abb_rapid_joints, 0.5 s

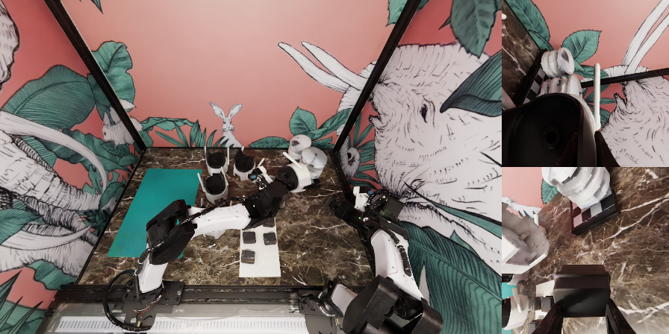R joints -32 69 43 -31 -45 3, 298 -347 148, 71 39 -59, -9 -78 -62, 41. L joints -59 119 84 27 -36 -81, 386 -153 224, 91 -39 -12, 2 -26 97, 16. Camera -56 -34 795, 64 3 -77, 6 -100 1
T_ROB_R: MoveAbsJ [-31.6,68.9,42.9,-30.6,-45.1,3.3], vmax, fine, tool0;
T_ROB_R: g_MoveTo 40.7;
T_ROB_L: MoveAbsJ [-59.0,119.1,84.0,27.1,-36.5,-80.7], vmax, fine, tool0;
T_ROB_L: g_MoveTo 16.5;

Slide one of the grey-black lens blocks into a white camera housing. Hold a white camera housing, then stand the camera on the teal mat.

T_ROB_R: MoveAbsJ [-32.9,77.6,50.7,-9.3,-61.2,13.7], vmax, fine, tool0;
T_ROB_R: g_MoveTo 0.0;
T_ROB_L: MoveAbsJ [-60.3,126.1,84.5,48.4,-45.7,-93.6], vmax, fine, tool0;
T_ROB_L: g_MoveTo 0.0;
